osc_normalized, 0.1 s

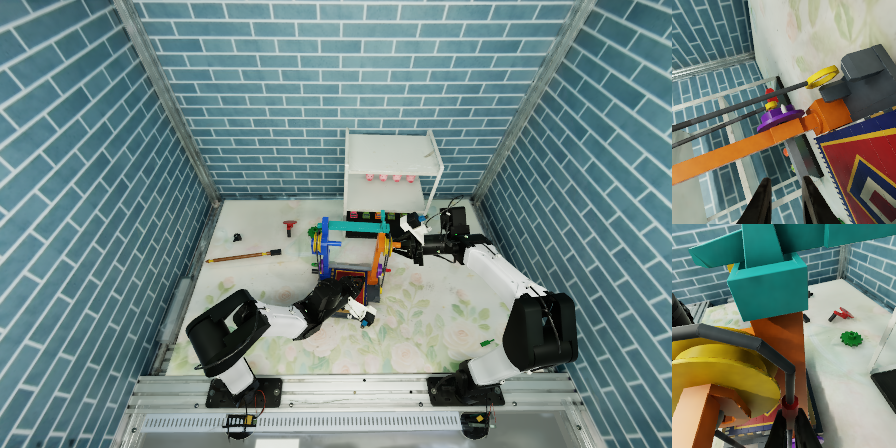R 335 -109 226, 15 94 -30, 98 -19 -11, 8. L 285 -25 107, 66 -67 -33, -10 36 -93, 23. Camera -122 58 892, 63 -1 -78, -1 -100 0

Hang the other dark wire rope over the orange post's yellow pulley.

[0.000, 0.000, 0.000, 0.001, -0.004, -0.003, 1.00, 0.000, 0.000, 0.000, 0.000, 0.000, 0.000, 0.49]
